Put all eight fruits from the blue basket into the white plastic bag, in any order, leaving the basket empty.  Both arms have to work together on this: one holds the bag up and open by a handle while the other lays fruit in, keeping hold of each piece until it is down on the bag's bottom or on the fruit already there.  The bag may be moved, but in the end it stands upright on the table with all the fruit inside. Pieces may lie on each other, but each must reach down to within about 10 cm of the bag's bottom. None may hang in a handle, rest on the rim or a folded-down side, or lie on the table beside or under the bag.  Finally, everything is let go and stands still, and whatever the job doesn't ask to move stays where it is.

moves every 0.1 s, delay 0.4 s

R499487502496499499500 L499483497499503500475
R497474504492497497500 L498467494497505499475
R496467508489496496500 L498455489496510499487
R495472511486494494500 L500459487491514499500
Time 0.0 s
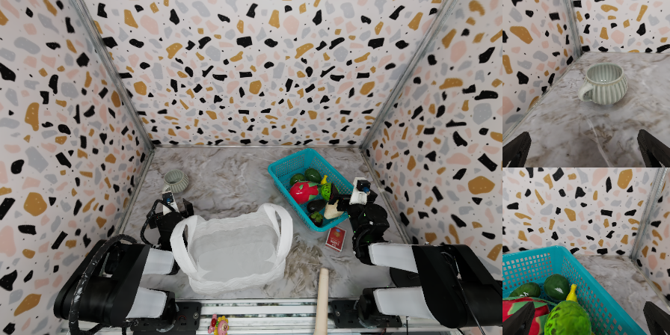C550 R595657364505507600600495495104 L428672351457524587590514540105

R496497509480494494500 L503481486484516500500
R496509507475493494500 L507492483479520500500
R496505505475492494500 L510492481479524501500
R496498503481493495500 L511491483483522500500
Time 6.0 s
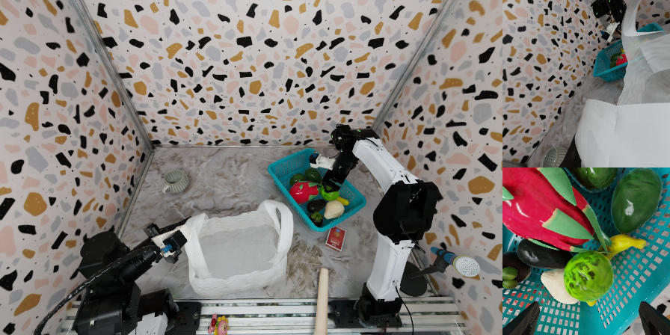C550 R586671373505600504556494582095 L466624313560518578558558443007

R505513495496496494500 L497496502502498500493
R504515493495497494500 L498495502502498500493
R504517491494497495500 L498496502
R504516491495497495500 L498497501
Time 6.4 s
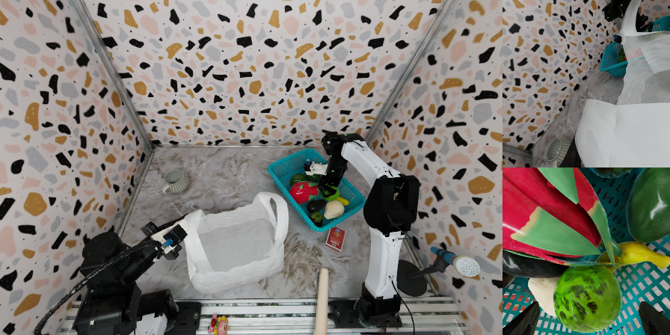C550 R587678374512599499551495586095 L464625315555518582562557446007

R503514491496497496500 L500498500
R504513491496498496500
R504512492496498496500
R504511492496498496500
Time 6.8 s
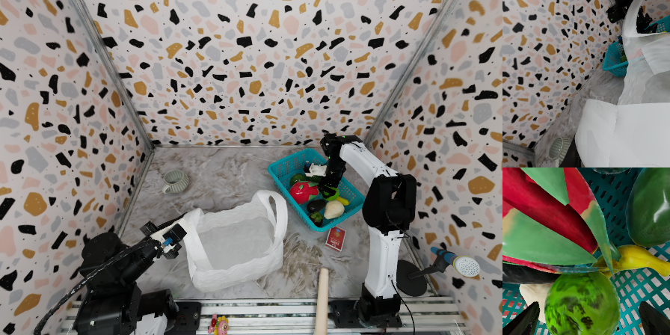C550 R587681374514599498550495586095 L463624316553517583563558447007

R504509491496499496500
R504508490495499496500
R504506490495499496500
R503505490495499496500
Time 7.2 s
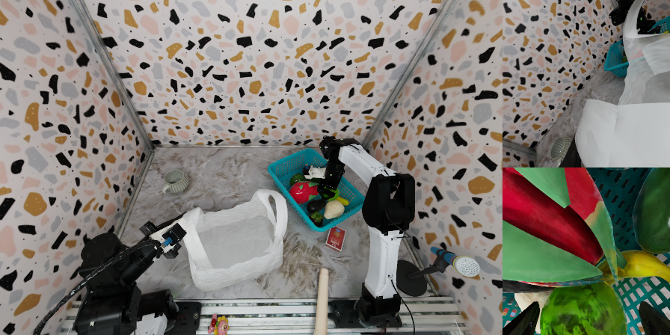C550 R587684374514599499549494587095 L463624316553517583563558448007

R503504490496499496500
R503504490496499496500
R503504491496499497500
R501502493497499498500
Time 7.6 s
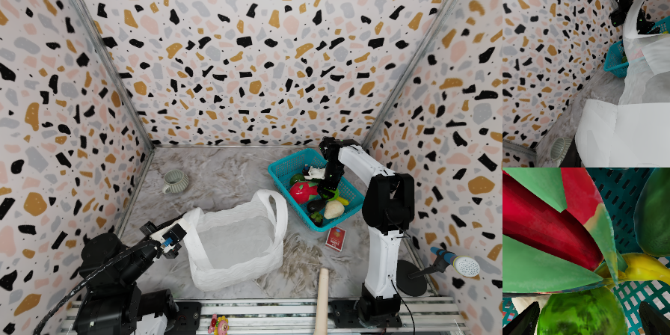C550 R587685374514599499549494587095 L463624316553517583563558448007

R500501495497499499500
R500501495
R500501497
hold
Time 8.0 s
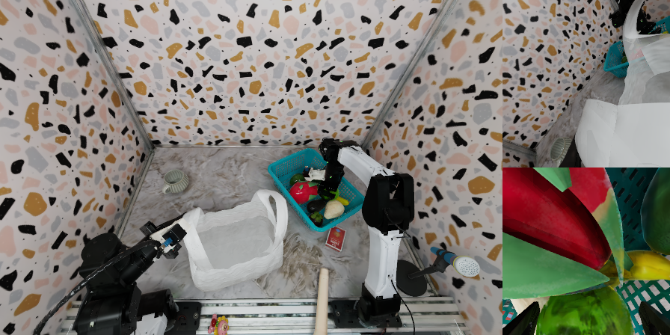C550 R588685373516599497549494587095 L463624316553517583563558448007

hold
hold
hold
hold
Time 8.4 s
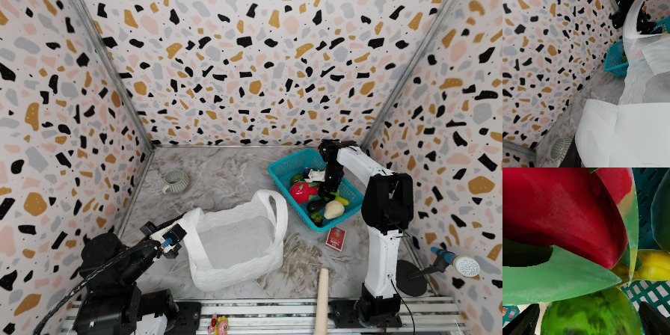C550 R588686372517598495548496588095 L463624316553517583563558448007

R499499501501500500492
R500499501500500500492
R500499501500500500484
R500499501500500500484
R500499501501500500484
R500498501501500500484
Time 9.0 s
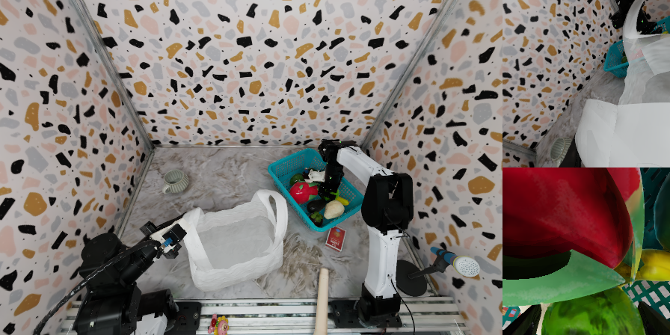C550 R588686371517598495548497588088 L463624316553517583563558448007

R492485501502500502484
R484471500504501504484
R470457498507501509492
R460447494509502513492
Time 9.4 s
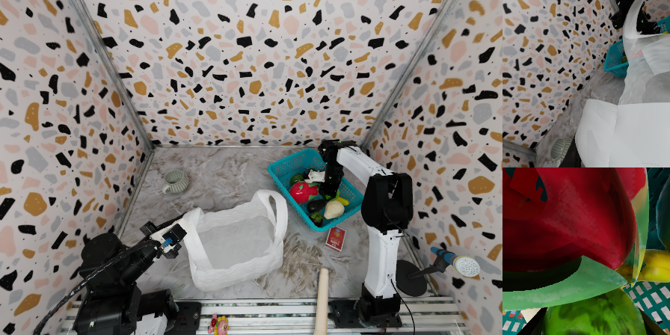C550 R589686371517598494548497588066 L463624316553517583563558448007

R452439491512503517492
R448434492514504519490
R448436491514504521490
R447439491513505522490
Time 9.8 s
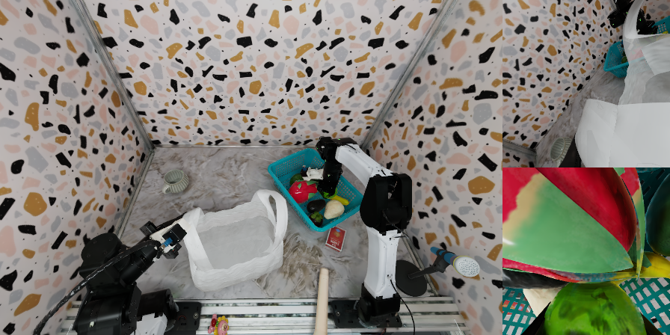C550 R583680371514599497546497588065 L463624316553517583563558448007

R448441491513505522490
R447440492513505523490
R447438492514504524490
R447436493514504524490
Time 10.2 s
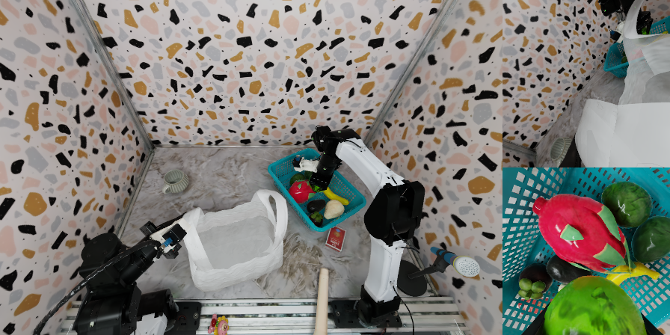C550 R567663369497600509547493588065 L463624316553517583563558448007

R447435493515503525490
R446433494515502525490
R446433492515502526490
R445431493516501526490
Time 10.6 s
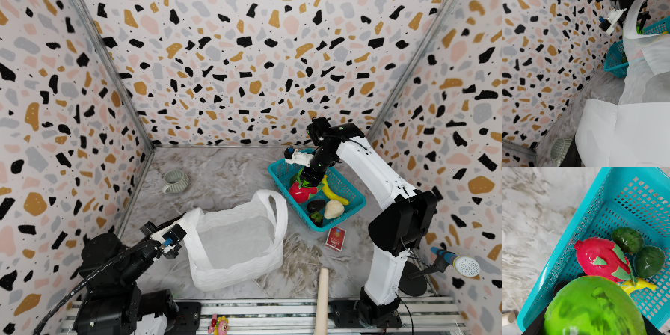C550 R552650365481597517549494587065 L463624316553517583563558448007

R445431490516500526490
R444430489516499526490
R445430486516499526490
R445429483517498525490
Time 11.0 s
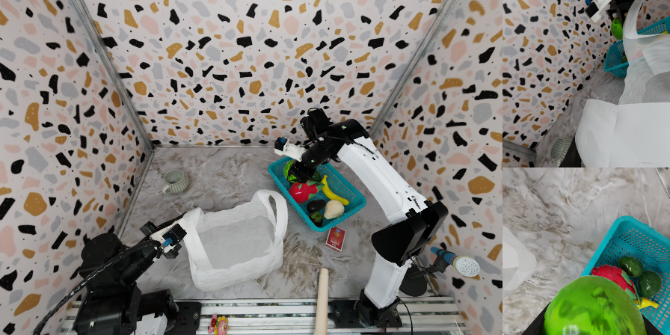C550 R537636361465590526549495587065 L463624316553517583563558448007

R451434482516498523490
R456438482516498521490
R463442484515499519490
R467446483515499517490
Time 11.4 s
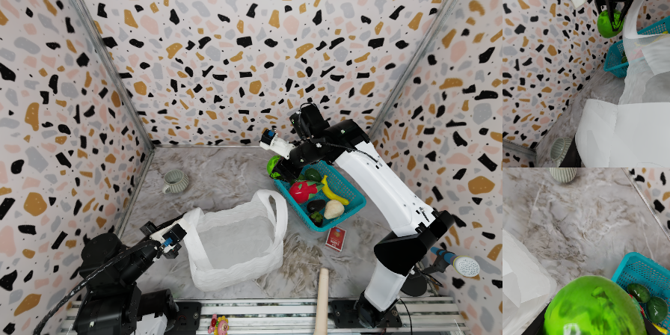C550 R520624354450581532547494588065 L463624316553517583563558448007

R468449480515498516490
R469450478515497515490
R472453475515497513490
R473458473514496511490
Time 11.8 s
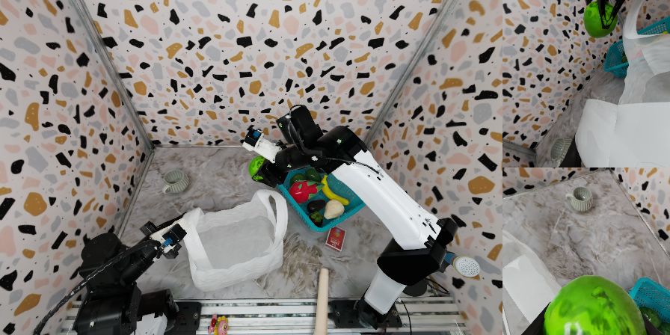C550 R507616346441574533542492591065 L463624316553517583563558448007

R475461472514496510490
R478466470513495508490
R482470469513493506490
R485473470513493504490
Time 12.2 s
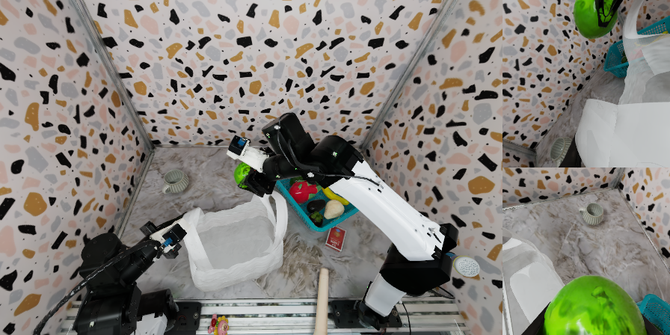C550 R498612336437570534534486593065 L463624316553517583563558448007

R492483470512491500490
R497492470510489496490
R501491479508491497490
R505500482506490494490
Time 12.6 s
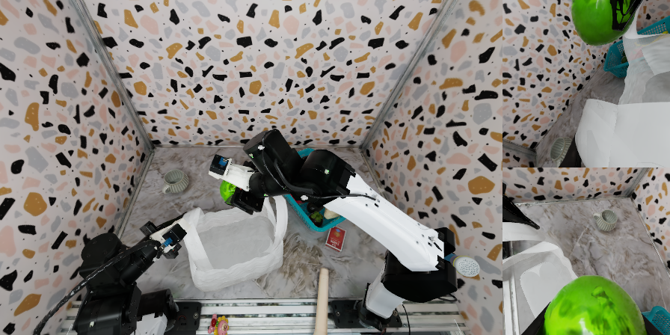C550 R490612323436570532524479595065 L463624316553517583563558448007

R507508482504489492490
R504504487503491495490
R503513488501490493490
R503523489500489491490
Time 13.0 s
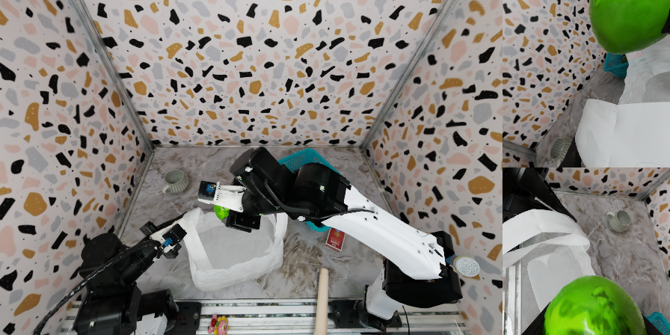C550 R490616314440575528509472596065 L463624316553517583563558448007

R501522492499490492490
R498530493497490491490
R496533494495490490490
R497532495495491491490
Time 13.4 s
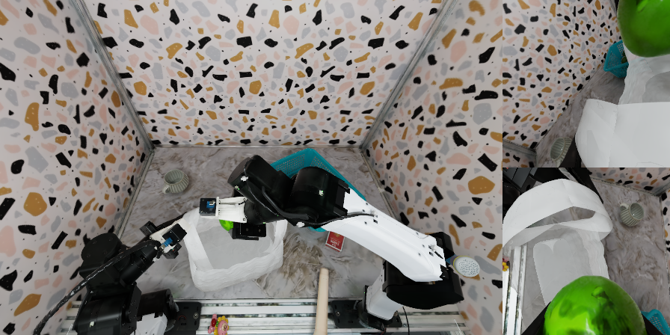C550 R493620310447582523497471596065 L463624316553517583563558448007

R497536499495492490490
R498538502494493490490
R498538504494493490490
R500542507496495488490
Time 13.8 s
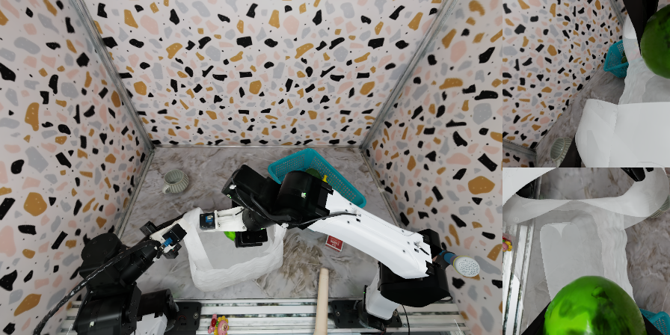C550 R494631308459590515484476596065 L463624316553517583563558448007

R503543509498496487490
R504542510499497487490
R505546511502497485490 L500496500
R507550512504497482490 L500493500
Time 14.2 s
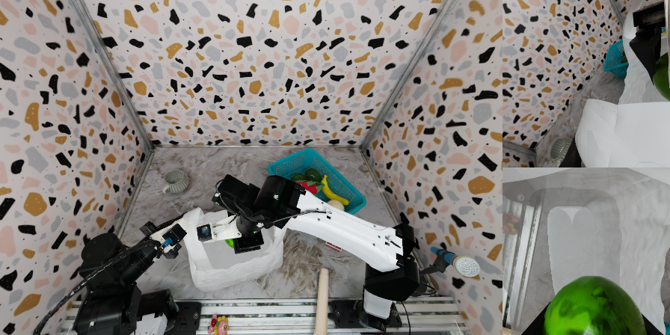C550 R495644308471596508474485595065 L463624316553517583563558448007

R509540511505498485490 L500493500
R512534512509498485490 L500494500
R516533512512498484490 L501495500
R512527510510499487490 L500496500
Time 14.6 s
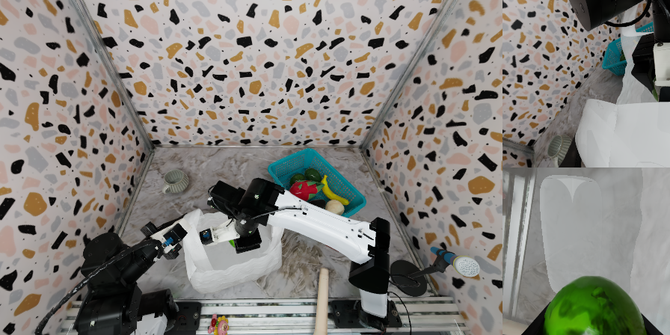C550 R497658311488599506470490595065 L463625316553519583563557447007

R513531512511499486490 L500496500
R515533515513500485490 L499497500
R513526513512500488490 L500498500
R514528513512500487490
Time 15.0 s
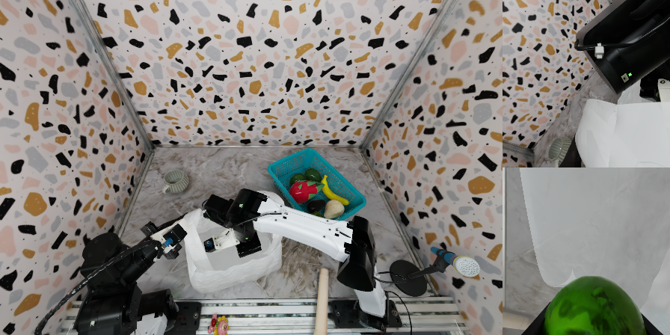C550 R502668313505599513465490593065 L463624315554517582562557447007

R514527514513500488490
R512523512512501490490
R512523511511501492490
R509520510510501494490
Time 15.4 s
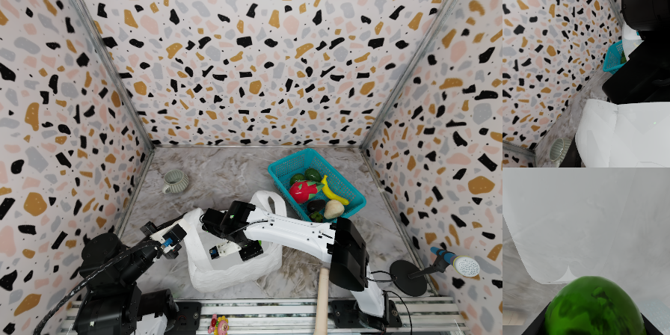C550 R506677316519596522461486591065 L463624315554517582562558447007

R509518510509502495490
R507517509508502495490
R506512507506502497490
R506511506505502497490
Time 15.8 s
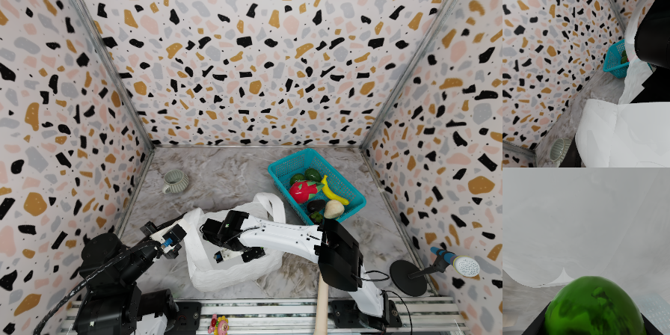C550 R510684318528591530458483589065 L463624315554517583562558448007

R506510505504501498490
R506511505504501498490
R507513505504501498490
R506513505504501498490
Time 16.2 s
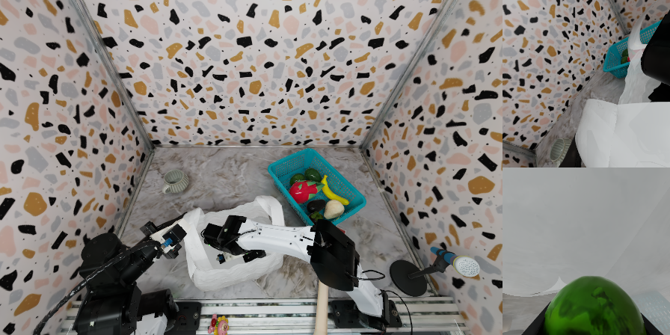C550 R511688319531589534458481589065 L463624315554517583562558448007

R505510505503502498490
R504507504503502499490
R504504504503502499490
R504502504503502499490
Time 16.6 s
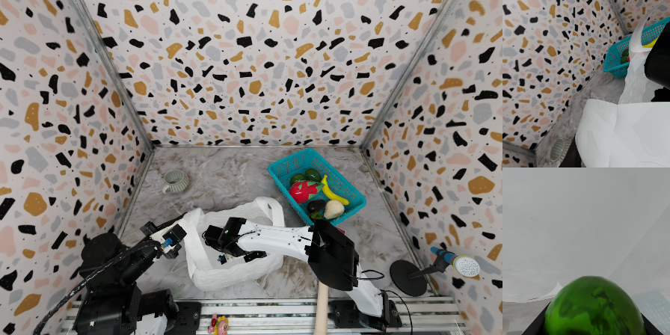C550 R512690320532588536457480588065 L463624315554517583562558448007

R504502503503502499490
R504502503503502499490
R504503503
R504503502
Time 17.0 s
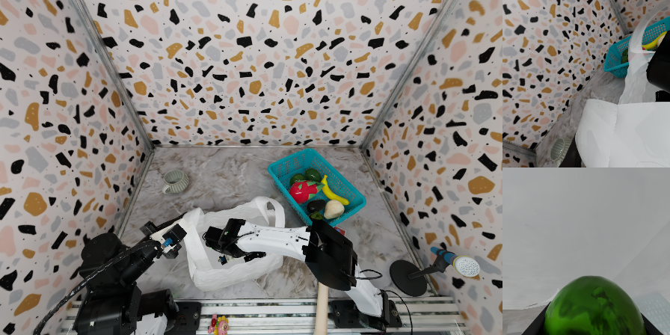C550 R512692320533587536457480588065 L463624316554517583562558448007

R502502501
hold
hold
hold
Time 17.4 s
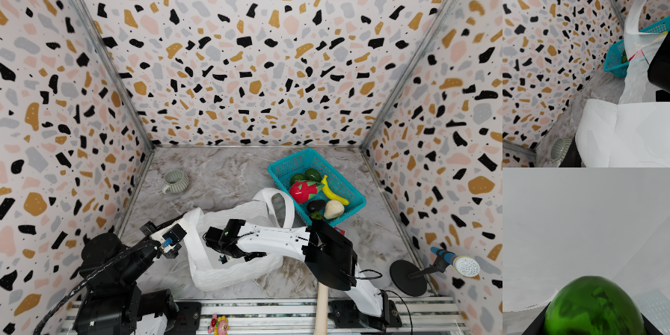C550 R512692321534586538458478588065 L463624316553517583562558448007

R500500500500500500520
R500500500500500500520
R495489497498499502514
R491477493495499504500
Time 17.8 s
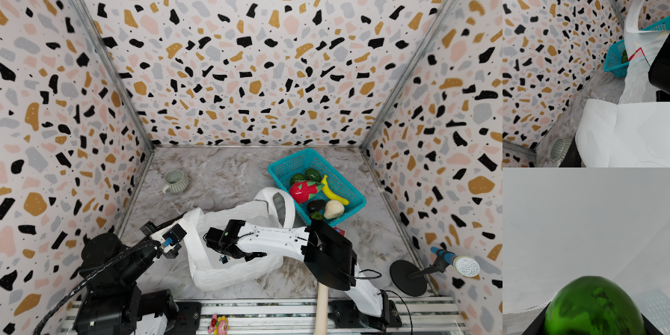C550 R513692321534586538459478588065 L463624316553517583562558448007

R492478494495499504500
R493481494496499504500
R498488494496499502500
R499489495497499502500
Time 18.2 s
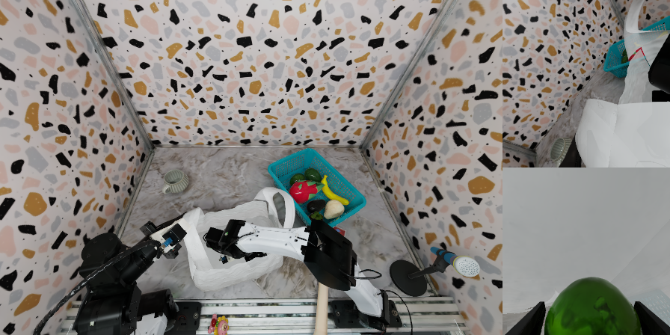C550 R512691321534586538459478588084 L463624316553517583562558448007

R498489495497499503500
R497489496497499503500
R497489497498499503500
R497489498499499503500
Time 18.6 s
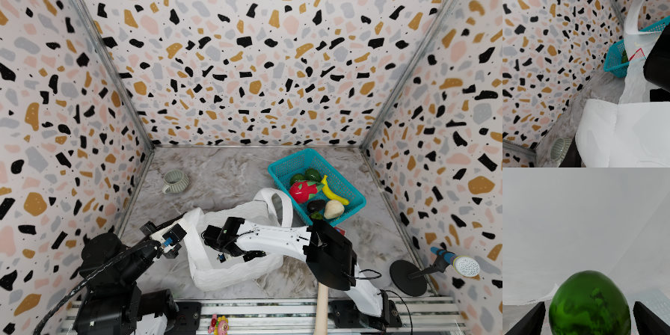C550 R511690320533587536459479589084 L463624316553517583562558448007

R497491499
R498495500
hold
hold
